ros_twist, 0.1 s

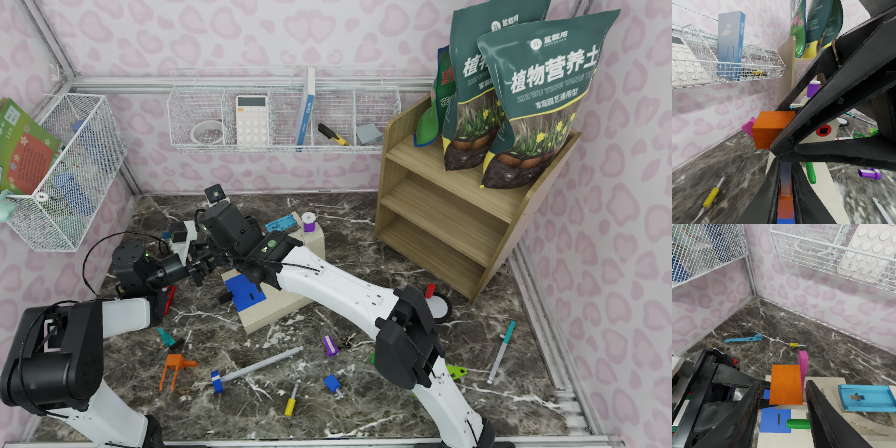R 391 173 248, 74 43 -52, 51 -86 1, 47. L 386 188 203, 50 -87 1, -87 -50 1, 10. Camera -122 -55 879, 64 0 -77, -1 -100 -1

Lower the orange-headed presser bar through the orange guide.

right_twist: {linear: {x: 0.000, y: 0.000, z: 0.000}, angular: {x: 0.00, y: 0.00, z: 0.00}}
right_gripper: {position: 0.046}
left_twist: {linear: {x: 0.000, y: 0.000, z: 0.000}, angular: {x: 0.00, y: 0.00, z: 0.00}}
left_gripper: {position: 0.000}
